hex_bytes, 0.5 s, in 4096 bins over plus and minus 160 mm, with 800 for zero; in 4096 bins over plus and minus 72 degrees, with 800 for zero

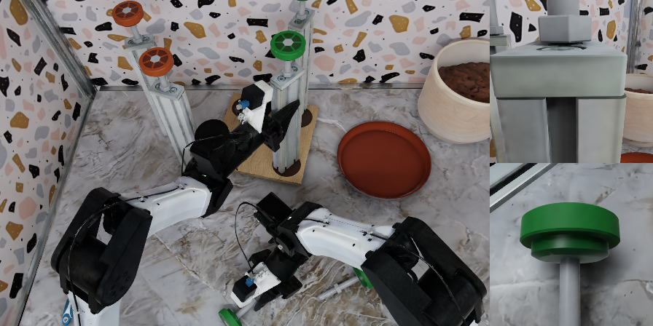R -46 827 174, -55 68 -48, -65 1 76, 21. L 34 602 502, 73 -14 67, 68 0 -73, 36. Camera 853, -7 85 52, 100 8 0

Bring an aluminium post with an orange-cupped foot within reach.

7177F986F8027E5826FFF81E7FF8017F680B8069D9
